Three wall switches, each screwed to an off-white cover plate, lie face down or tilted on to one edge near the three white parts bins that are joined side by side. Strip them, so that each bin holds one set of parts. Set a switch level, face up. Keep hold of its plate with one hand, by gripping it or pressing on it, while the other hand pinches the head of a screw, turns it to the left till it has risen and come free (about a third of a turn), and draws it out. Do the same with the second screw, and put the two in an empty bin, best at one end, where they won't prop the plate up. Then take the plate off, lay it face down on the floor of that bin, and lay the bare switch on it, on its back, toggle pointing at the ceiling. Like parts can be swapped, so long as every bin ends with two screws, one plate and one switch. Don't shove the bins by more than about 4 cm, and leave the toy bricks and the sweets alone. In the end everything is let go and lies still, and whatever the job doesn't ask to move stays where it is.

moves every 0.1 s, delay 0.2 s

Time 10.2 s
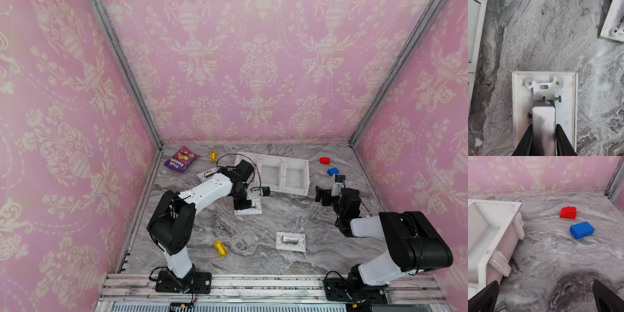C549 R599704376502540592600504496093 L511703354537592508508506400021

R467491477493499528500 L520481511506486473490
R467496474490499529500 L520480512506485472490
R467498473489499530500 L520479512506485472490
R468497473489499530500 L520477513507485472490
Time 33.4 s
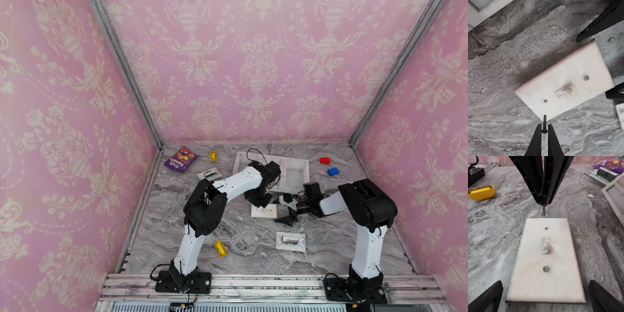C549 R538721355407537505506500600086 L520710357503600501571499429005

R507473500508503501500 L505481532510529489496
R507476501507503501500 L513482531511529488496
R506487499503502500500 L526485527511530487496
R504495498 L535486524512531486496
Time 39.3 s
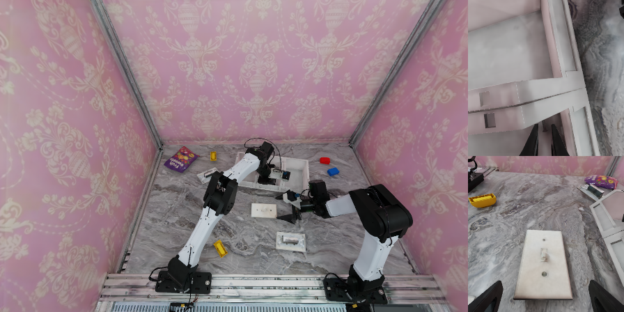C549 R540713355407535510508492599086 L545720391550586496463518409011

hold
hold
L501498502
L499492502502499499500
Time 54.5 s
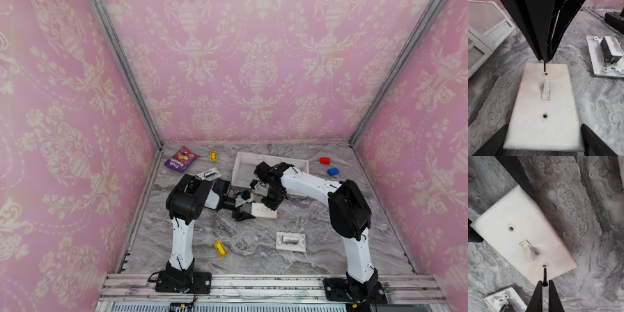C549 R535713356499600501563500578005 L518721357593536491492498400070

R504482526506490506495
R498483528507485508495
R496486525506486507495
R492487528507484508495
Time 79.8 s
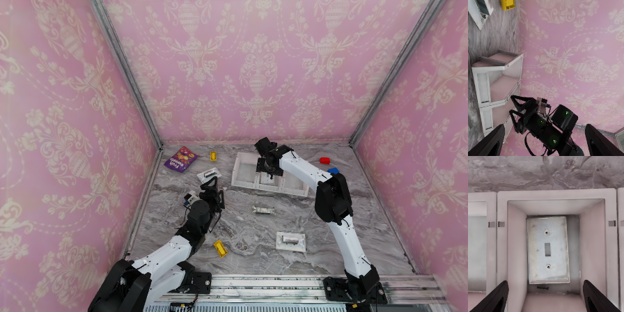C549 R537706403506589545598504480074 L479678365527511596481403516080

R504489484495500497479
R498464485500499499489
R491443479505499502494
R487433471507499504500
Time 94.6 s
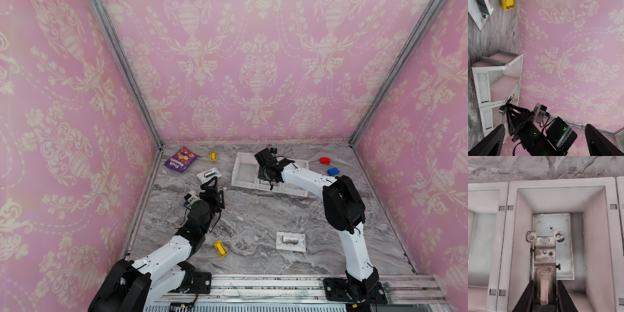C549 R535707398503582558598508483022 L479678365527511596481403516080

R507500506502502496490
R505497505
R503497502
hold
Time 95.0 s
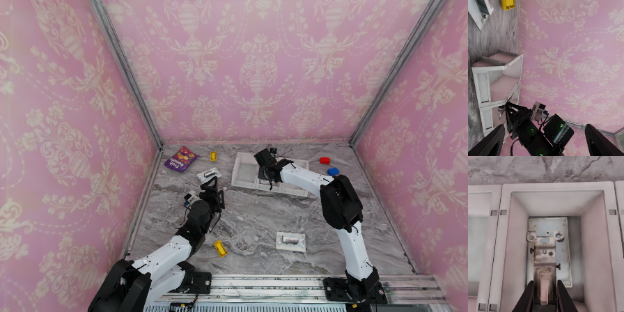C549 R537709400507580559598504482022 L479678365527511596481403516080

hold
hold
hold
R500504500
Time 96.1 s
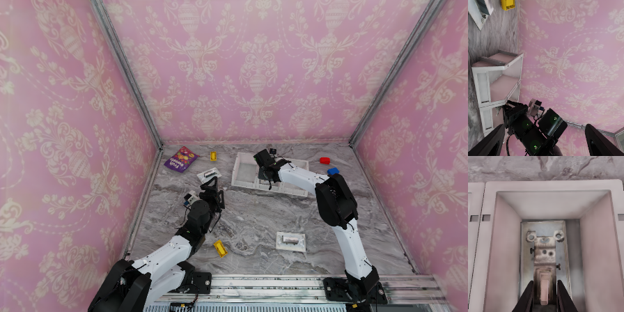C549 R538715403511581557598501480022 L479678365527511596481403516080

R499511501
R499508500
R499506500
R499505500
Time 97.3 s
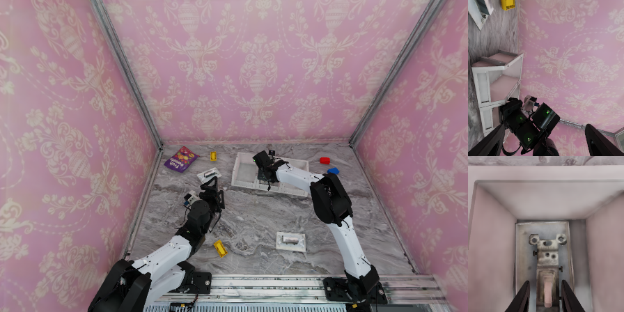C549 R538719405512582557598500480030 L479678365527511596481403516080

R501505496
R500503497
R500502498
R499496496
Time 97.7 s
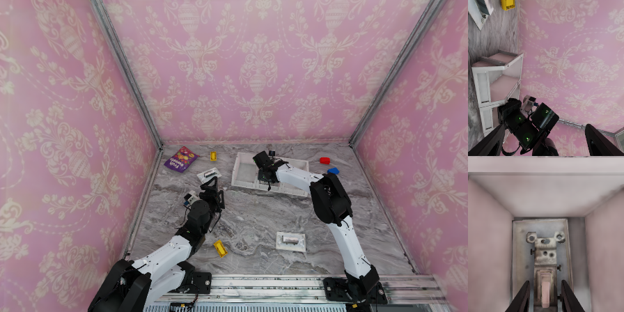C549 R539721404512583555598498480030 L479678365527511596481403516080

R499491495
R497480490
R496469485
R494455475
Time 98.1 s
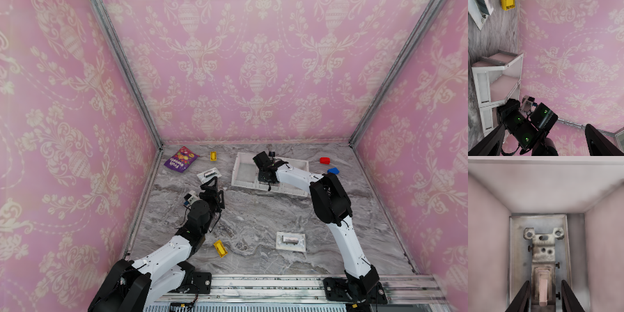C549 R539721404513583554598497480030 L479678365527511596481403516080

R491442466504501502500
R490440456504498502500
R493446452503496501500
R502465454500490498500
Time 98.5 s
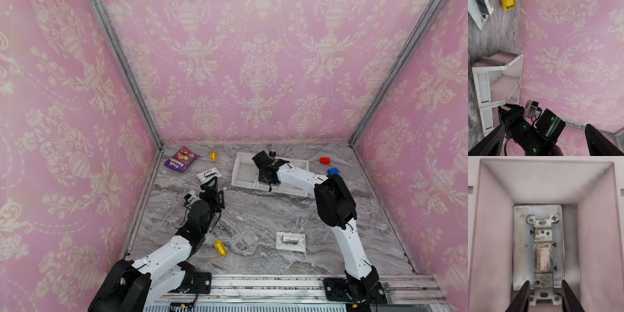C549 R538713397512584552598497481030 L479678365527511596481403516080

R508479458498485497500
R511490461496480496500
R508492464496476497500
R504490467498473498500
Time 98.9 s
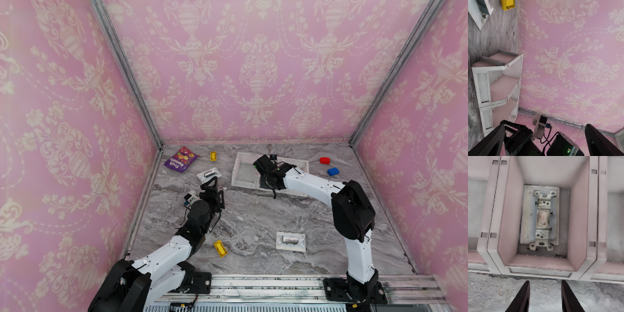C549 R538705382509586551599495491030 L479678365527511596481403516080

R502488468498472499500
R501488468498471500504
R501489468498471500500
R502492467497470500518
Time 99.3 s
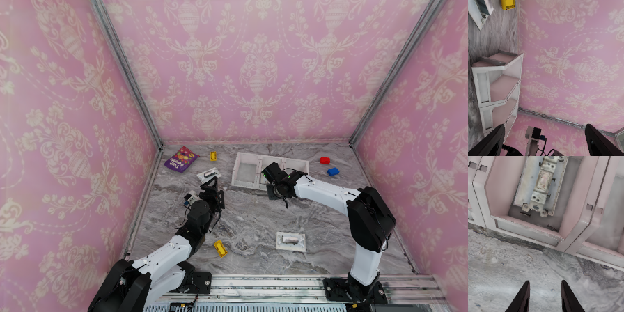C549 R543706369501590544598490518031 L479678365527511596481403516080

R502493466497470500516
R502494466497470499509
R503494465497470499500
R504495464496470499500
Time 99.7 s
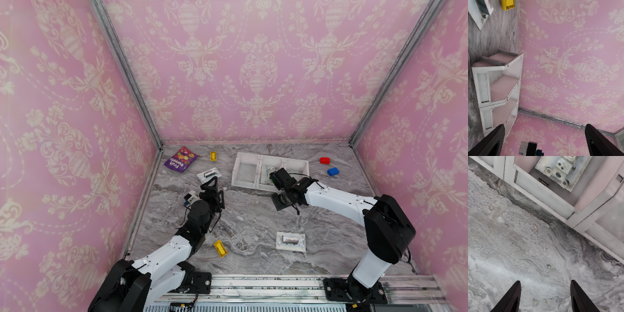C549 R545707358492593537589490545049 L479678365527511596481403516080

R506496461495470498500
R508498460495470498500
R509499459494470497500
R509500458494470497500
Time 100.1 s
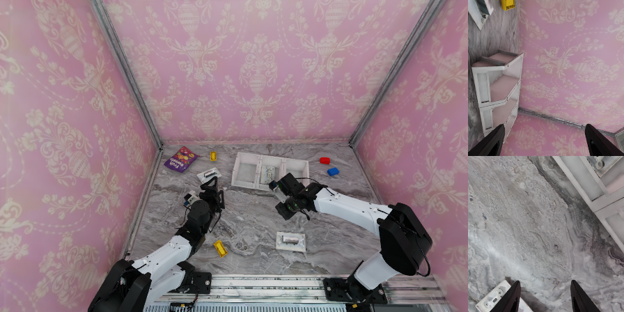C549 R547707348486595529574491567049 L479678365527511596481403516080

R509500458494470497500
R510501457493471498500
R510500459493473498500
R507500466495478499500
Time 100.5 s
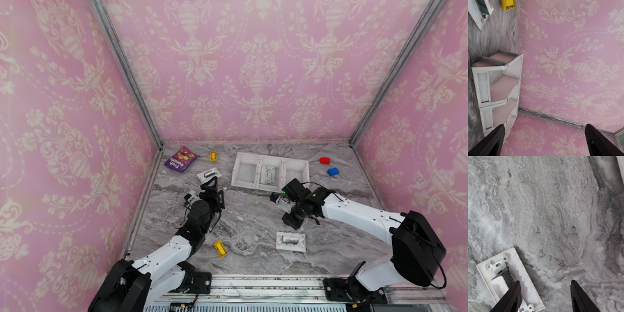C549 R550708339484597520556492582049 L479678365527511596481403516080

R505500470495480499500
R504500472496482499500
R504499474496484500500
R504499476497486500500
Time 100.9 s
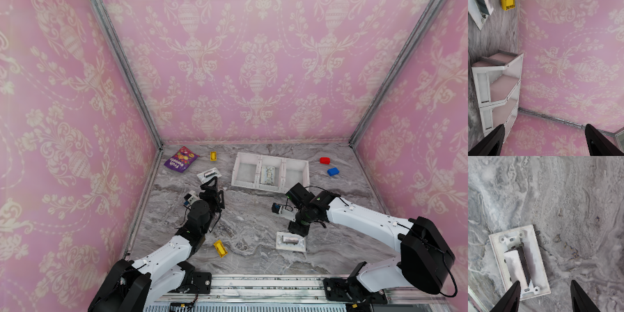C549 R553709331484598511539496592049 L479678365527511596481403516080

R504498479497488501500
R502499482497491501500
R502499482497491501500
R502499482497491501500
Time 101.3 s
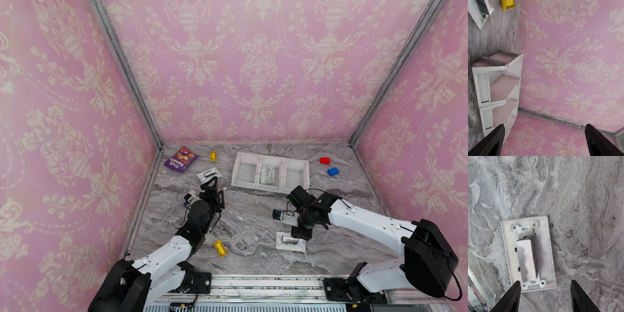C549 R554709327484599507528498596049 L479678365527511596481403516080

R503499481497491500500
R502499483498492501500
R502498485498494501500
R501498487498496501500
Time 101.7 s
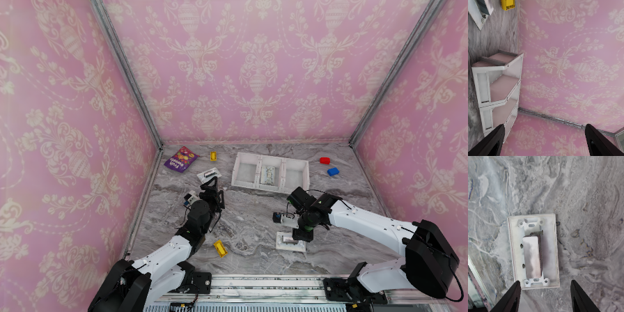C549 R554709325485599505523499597049 L479678365527511596481403516080

R501498489499497502500
R500498490499497502500
R500498490499497502500
R499498493499498502500
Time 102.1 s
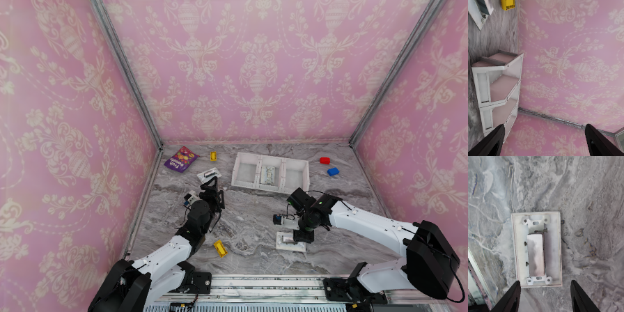C549 R554709324485599504521499598049 L479678365527511596481403516080

R500499495
R501500497
hold
hold
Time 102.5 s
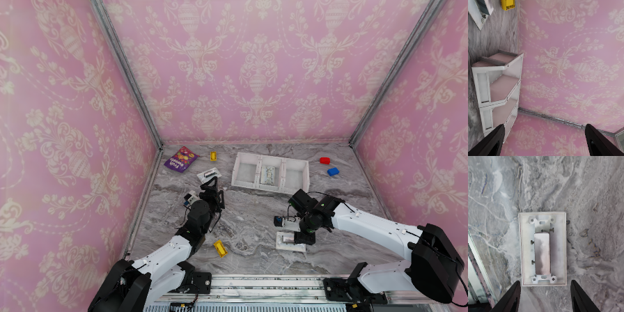C549 R554709322483599503519500598049 L479678365527511596481403516080

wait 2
R498504500502500501500
R496509500503500502500
R492517501504500504500
R488519506506500506500
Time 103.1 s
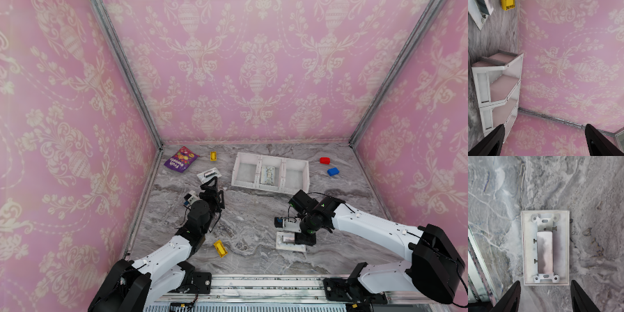C549 R555710320484599502518501598049 L479678365527511596481403516080

R487515508506501506500
R486513510504501504500
R486511510503502503500
R489513508500502501500
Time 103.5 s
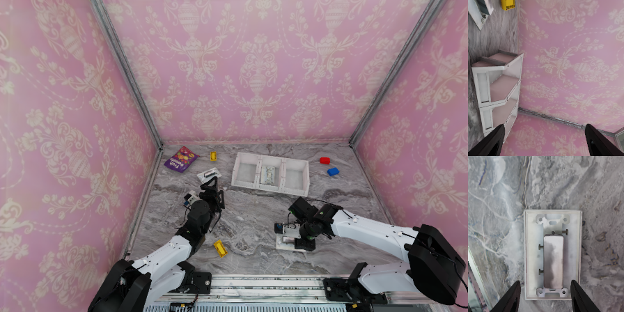C549 R554716319481598504516499599049 L479678365527511596481403516080

R492513506499502499500
R494512505498502498500
R494508505
R494504506
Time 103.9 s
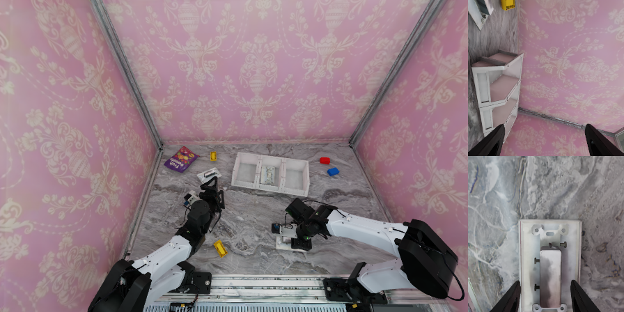C549 R552719320482598503516500599049 L479678365527511596481403516080

R494500507
R494499507
R494500507
R494499506
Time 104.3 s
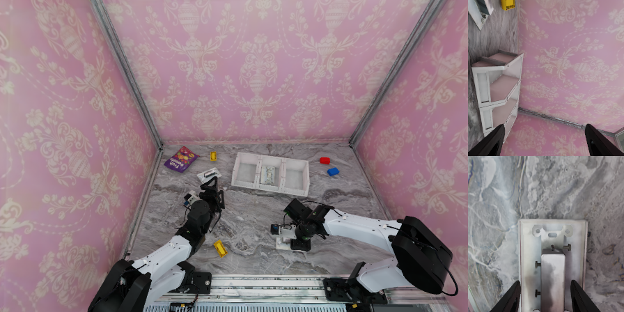C549 R552720320483599502516501599049 L479678365527511596481403516080

R496499505501501501460
R498499503501501501460
R500500502501500500469
R501500500500500500479
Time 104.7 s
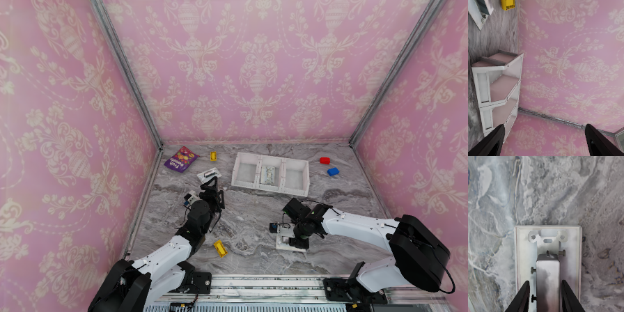C549 R551720321482598503518500598021 L479678365527511596481403516080

R500500500500500500479
R501500500500500500479
R501498500
R501495500
R500493500
R500490500
R501491500
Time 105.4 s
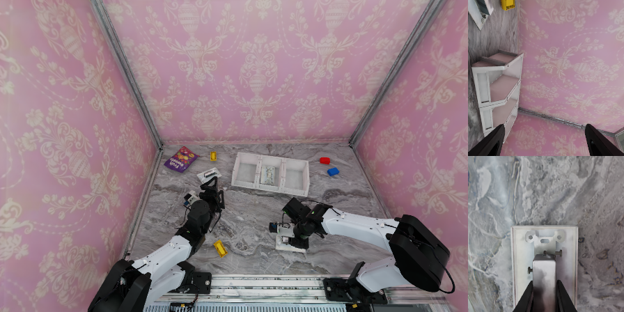C549 R551720321482598503518500598021 L479678365527511596481403516080

R501493500
R502494499
R501494500
R501494500
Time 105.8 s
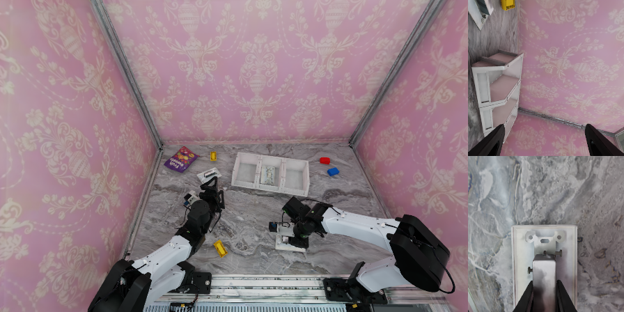C549 R551719321482598503518501598021 L479678365527511596481403516080

R500494501
R500495500
R500496500
R500498500
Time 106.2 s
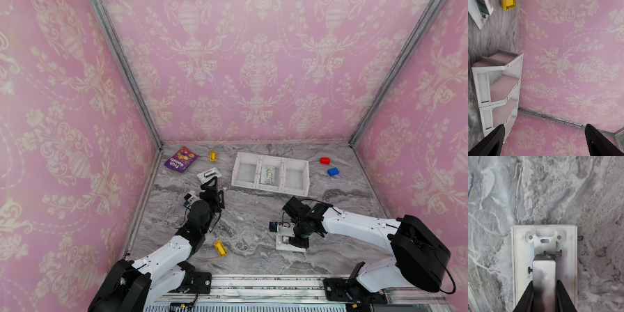C549 R551718321482598503518500598021 L479678365527511596481403516080

hold
hold
hold
R500494500
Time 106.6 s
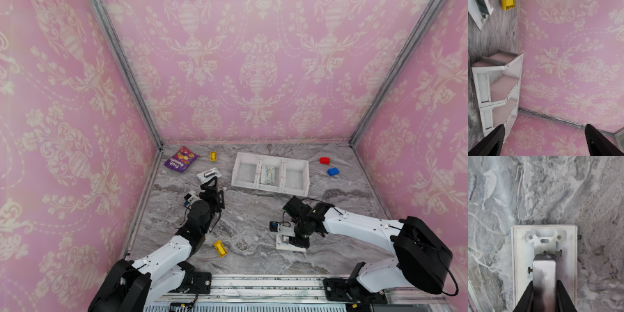C549 R551718321482598503518500598021 L479678365527511596481403516080

R500488500
R499478502499502502490
R499473503498504504490
R497477504495509507490
R497483505491514511490
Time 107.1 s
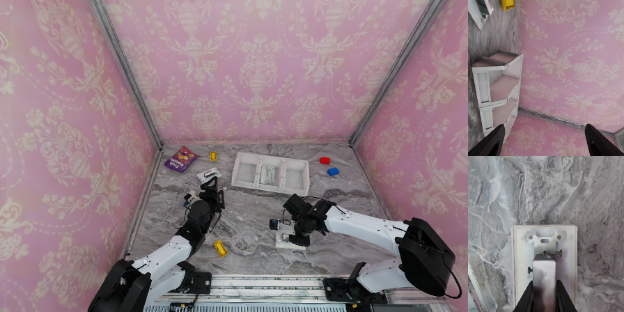C549 R550712323480598504518499598021 L479678365527511596481403516080

R495490505489518513490
R492491506488519516490
R488489507488519518490
R485487510489519520490
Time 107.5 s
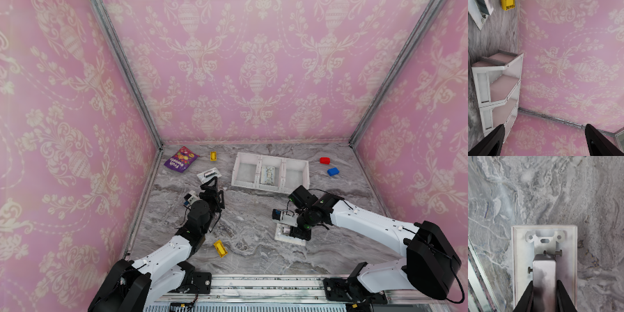C549 R550708325471596501533509594021 L479678365527511596481403516080

R483485512490520521490
R482485513491520521490
R482485514491520521490
R483486514491520521490
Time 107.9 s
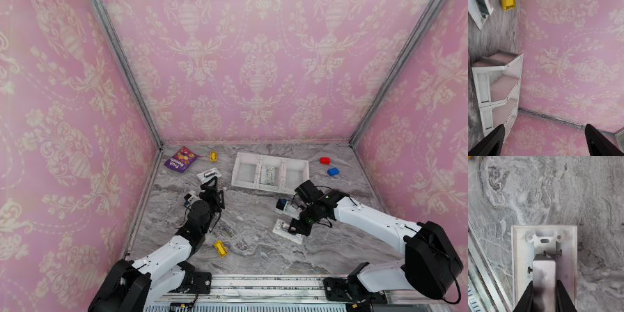C549 R548705329457590499550524583021 L479678365527511596481403516080

R484487513490520521490
R485488512490520521490
R485488512489520522490
R485487513490520522490
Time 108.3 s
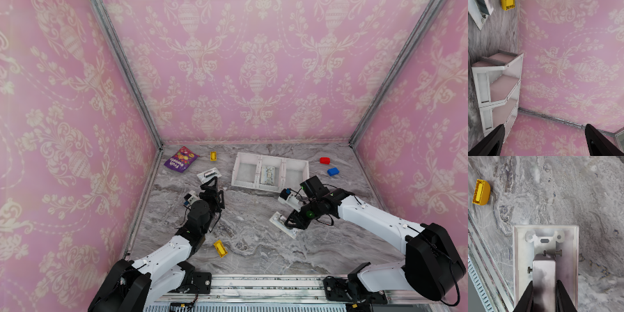C549 R545701334443582503561540569021 L479678365527511596481403516080

R485486514490519522490
R485484515491519522490
R485483516492520522490
R486483517492520522490
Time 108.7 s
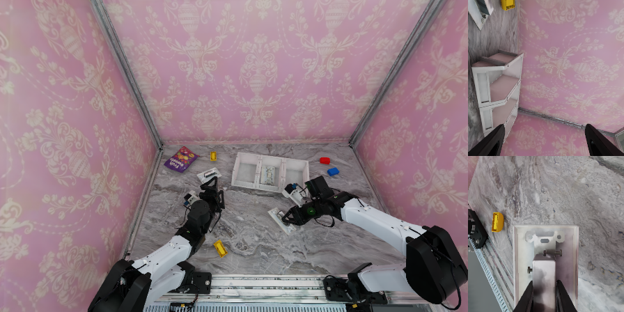C549 R542698337431572509565557550021 L479678365527511596481403516080

R486482518492520523490
R486481520493520523490
R487480520494520523490
R487478521494520522490
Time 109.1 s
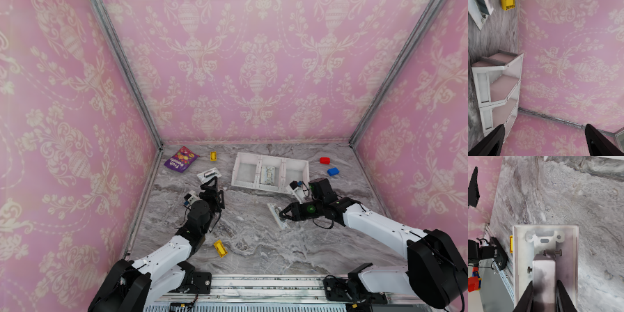C549 R540696341423561518564571529021 L479678365527511596481403516080

R487476521495520523490
R487475522496521522490
R488476522496521522490 L507500494500503500500
R489475522497522521490 L514500489500506500500
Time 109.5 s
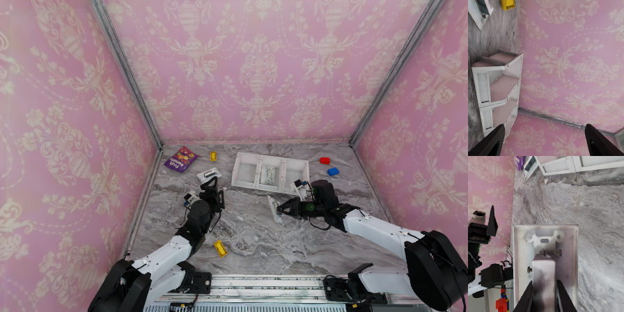C549 R538694345419552528556582511021 L479678365527511596481403516080

R491475522498521520490 L524500481500511500513
R492477522498520519490 L530503475500514500513
R494479520499518517490 L530507474499514501507
R494481519499517516490 L531510473498514502500
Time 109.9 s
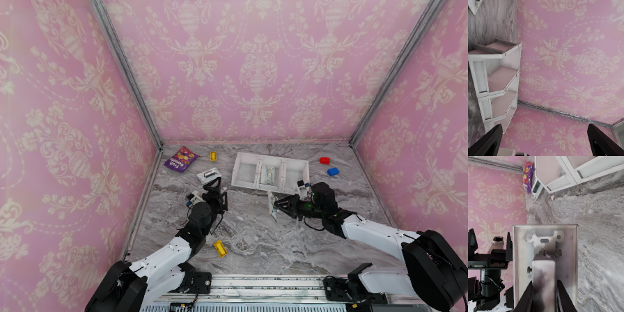C549 R535690349418541541541591492021 L486675361536508593481403515092

R495484517498516515490 L532510472498514502500
R496486517498516514490 L532509472498514502500
R497486517498516514490 L531509472498514502500
R497487516499517514490 L530508473498514502500
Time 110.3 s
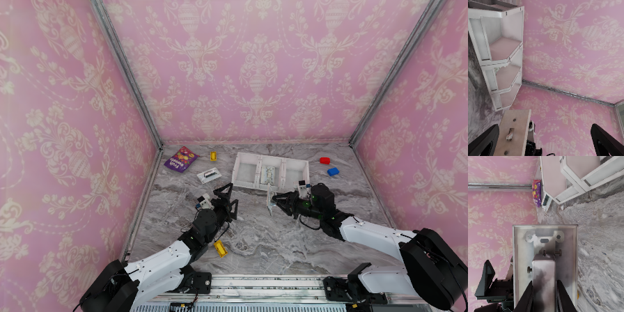C549 R533686353420534550528594481021 L498676352553508585485403519092

R497487515499516514490 L529508475498513502500
R499489512501513511490 L519508483498508502500
R501489512502510510490 L519505491499506501500
R501490510503509508490 L518501496500505500500
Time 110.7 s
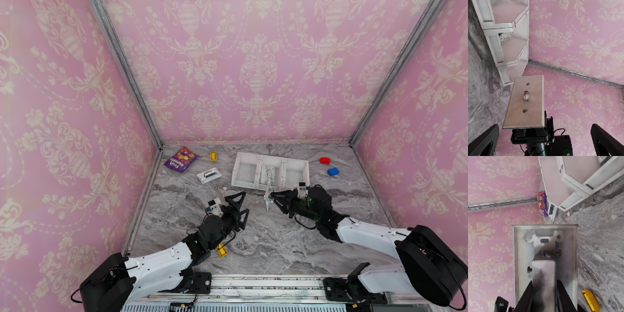C549 R532685356425530559517595473021 L508678343565511575490403523092

R500491508503507507490 L520498498501505499500
R499492506503506506490 L520492498502505497500
R500492506504505506490 L517486498503505495500
R500492506504504505490 L512483499503503495500
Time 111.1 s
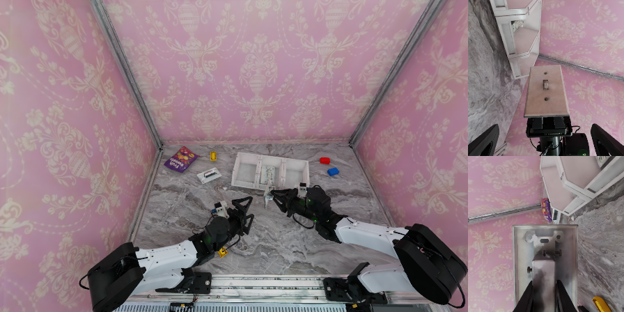C549 R532684357427528562512595471021 L512682342567515572495403526092

R500492505505503504490 L511486501503503496500
R499492504505503504490 L511489503502502496500
R499492504505502504490 L511492504502502497500
R499493503505502503490 L511491505502502497500
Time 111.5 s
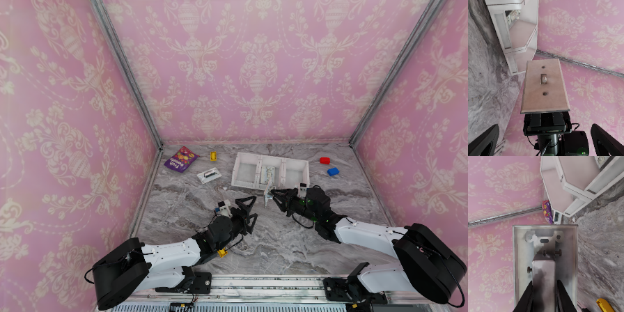C549 R532684358428527564509595470021 L516681342570514571494403525092

R500493502504501503490 L511489505502502497500
R499492502504501503490 L509489503502502497500
R499493501503500502490 L506490502502501497500
R499496501 L503491501502501497500
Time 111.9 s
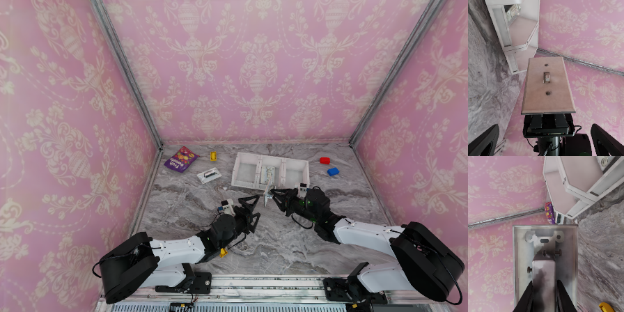C549 R532683358429524566507596472021 L518681343571514569494403525092

L502492501502500497500
L502493501502500498500
L502494501
L502495501
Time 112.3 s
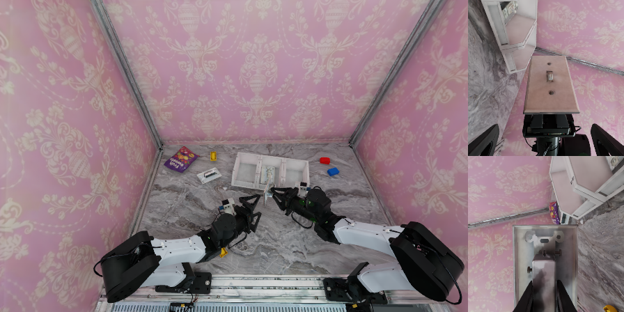C549 R532682359428522566505596474021 L519680343571513569493403525092

L502495501
L501496501
hold
hold
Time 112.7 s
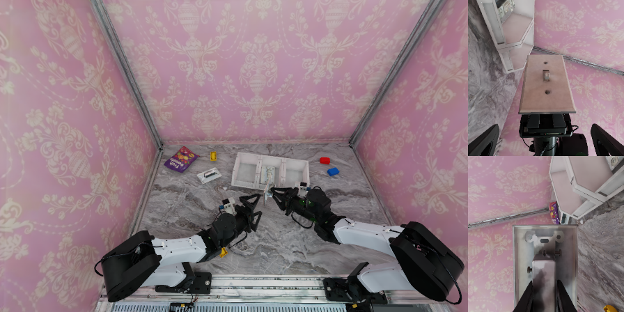C549 R532682359428522566506596474021 L519679344571511570492403524092

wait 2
L502501502
L504501504
L508502509499498502500
L509501512499497502500
L508500511499497502500
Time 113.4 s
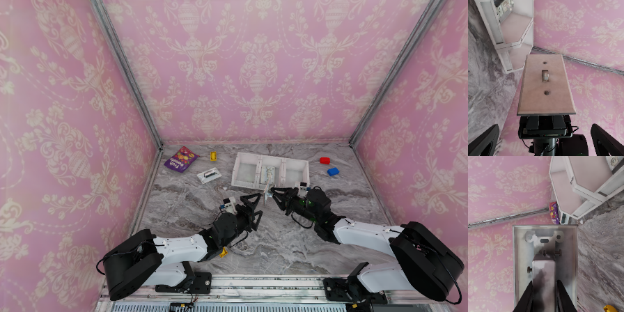C549 R532682359428522566506596474021 L521679345571512569492403524092

L505503509499497503500
L503505509498497503500
L503507509498497503500
L503508509498497504500
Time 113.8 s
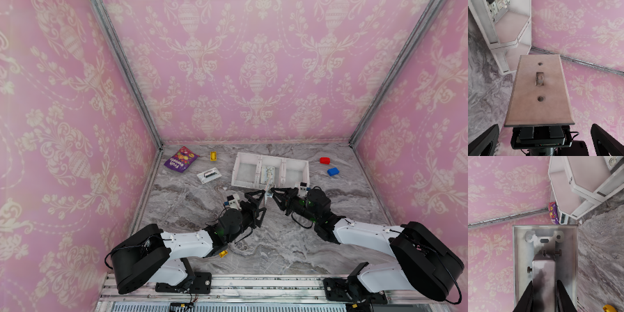C549 R532682359429523566506596473021 L524678347570511570492403523092

L501508508498497504500
L500507508498496504500
L500508508498496504500
L499509507497496504500
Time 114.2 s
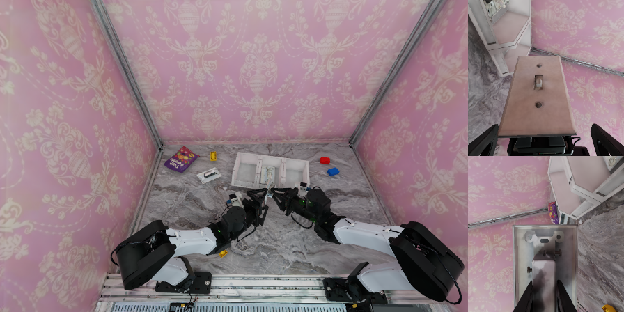C549 R532682359429523566506596473021 L526677349570512571493403524092

L498510504497497504500
L497509503498498503500
L496509502498498503500
L497508502498498503460
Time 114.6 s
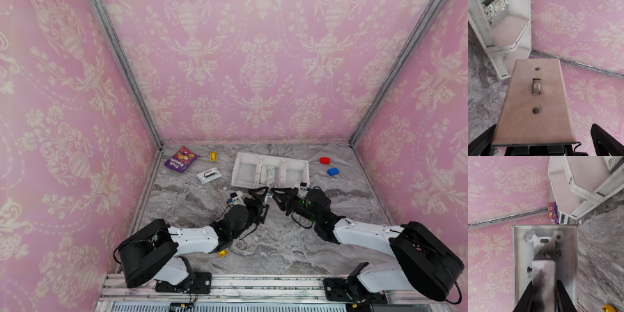C549 R532682359429523566506596474021 L527678350568513572493403524092

L497508502498498503460
L497505502499498502474
L497504502499499501478
L497504502499499501478
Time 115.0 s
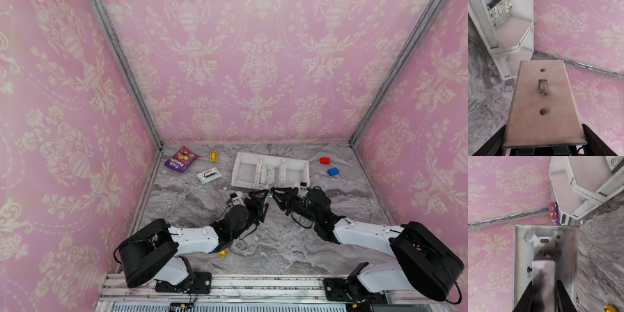C549 R532682359429522566506596474021 L527679350568515572495403525070

L497503502499499501478
L497503501
L497503501
L497502502
L498502501
